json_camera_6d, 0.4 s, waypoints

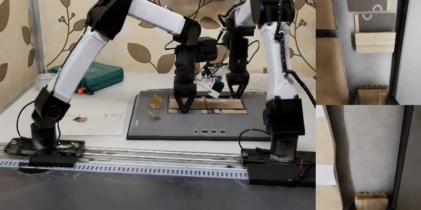R 257 -29 1421, 0 93 36, 3 -36 93, 26. L 80 10 1314, -1 93 37, -4 37 -93, 31. Camera 534, 0 -93 -37
{"right": {"position": [0.257, -0.029, 1.421], "rotation": [-0.999, -0.007, 0.031, 0.032, -0.356, 0.934], "gripper": 0.026}, "left": {"position": [0.080, 0.010, 1.314], "rotation": [0.999, 0.022, -0.034, -0.040, 0.371, -0.928], "gripper": 0.031}}

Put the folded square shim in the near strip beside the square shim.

{"right": {"position": [0.257, -0.036, 1.419], "rotation": [-0.999, -0.007, 0.031, 0.032, -0.363, 0.931], "gripper": 0.041}, "left": {"position": [0.054, -0.043, 1.293], "rotation": [0.994, -0.097, 0.049, 0.084, 0.392, -0.916], "gripper": 0.050}}
